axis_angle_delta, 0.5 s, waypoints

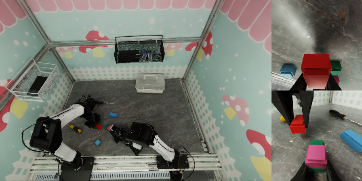R 214 108 18, 57 79 -24, 81 -59 0, 31. L 234 211 54, -13 -21 -97, 83 -55 1, 31. Camera -100 -79 898, 62 0 -79, -1 -100 -1

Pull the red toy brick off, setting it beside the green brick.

right position: 0.0 0.0 0.0; gripper: 0.0
left position: 0.4 0.2 -3.7; rotation: 0.32 -0.67 -0.67 1.5; gripper: 0.0
